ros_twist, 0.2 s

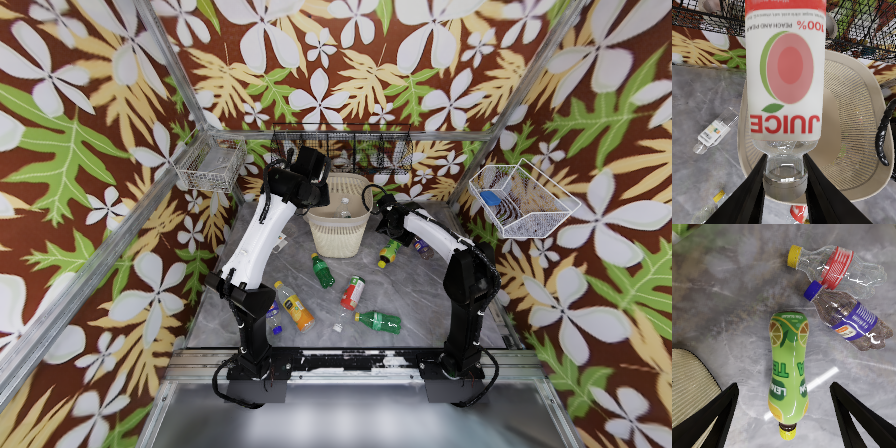R 438 -185 110, 32 -24 -92, -57 -82 1, 93. L 429 123 335, 63 -13 -76, 1 -98 17, 38. Camera -48 64 797, 63 0 -78, 0 -100 0

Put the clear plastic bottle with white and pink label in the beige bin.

right_twist: {linear: {x: 0.000, y: 0.000, z: 0.000}, angular: {x: 0.00, y: 0.00, z: 0.00}}
right_gripper: {position: 0.094}
left_twist: {linear: {x: 0.001, y: -0.089, z: -0.064}, angular: {x: 0.08, y: 0.07, z: -0.19}}
left_gripper: {position: 0.000}
